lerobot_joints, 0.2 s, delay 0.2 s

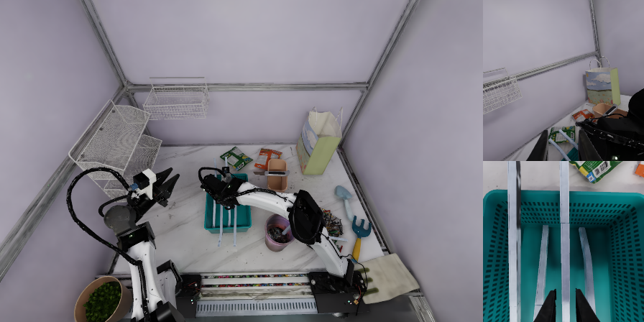R joints 59 130 112 -48 31 48, 340 107 104, 60 4 -80, 7 -100 1, 19. L joints 31 43 29 43 69 -15, 251 265 373, 74 -65 17, -61 -76 -22, 24. Camera -127 53 877, 65 -1 -76, -2 -100 0
{"right_j1.pos": 58.9, "right_j2.pos": 130.1, "right_j3.pos": 112.0, "right_j4.pos": -48.4, "right_j5.pos": 30.7, "right_j6.pos": 48.0, "right_grip.pos": 21, "left_j1.pos": 30.6, "left_j2.pos": 42.7, "left_j3.pos": 29.4, "left_j4.pos": 42.7, "left_j5.pos": 68.6, "left_j6.pos": -14.5, "left_grip.pos": 26}

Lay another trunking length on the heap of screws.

{"right_j1.pos": 58.5, "right_j2.pos": 131.5, "right_j3.pos": 111.9, "right_j4.pos": -46.0, "right_j5.pos": 31.4, "right_j6.pos": 47.1, "right_grip.pos": 40, "left_j1.pos": 30.6, "left_j2.pos": 42.7, "left_j3.pos": 29.4, "left_j4.pos": 42.7, "left_j5.pos": 68.6, "left_j6.pos": -14.5, "left_grip.pos": 27}
